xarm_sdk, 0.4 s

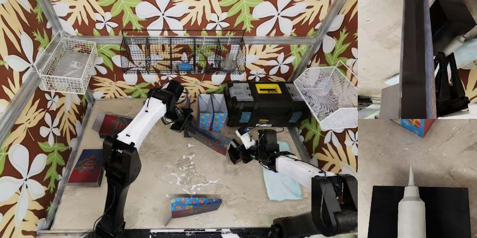R 355 -217 73, 59 36 -73, 49 -87 -3, 17. L 371 -5 203, -10 -66 -74, 82 -48 32, 20. Camera -107 68 878, 62 -1 -78, -1 -100 0
right.set_servo_cartesian([355.2, -216.6, 73.3, -177.6, -43.5, 28.0])
right.set_gripper_position(152)
left.set_servo_cartesian([371.1, -4.7, 203.3, 157.0, 36.1, 45.7])
left.set_gripper_position(179)

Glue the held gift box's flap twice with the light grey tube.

right.set_servo_cartesian([360.9, -217.3, 60.7, -179.5, -44.6, 28.4])
right.set_gripper_position(118)
left.set_servo_cartesian([383.4, -14.3, 187.3, 160.5, 34.6, 50.4])
left.set_gripper_position(148)
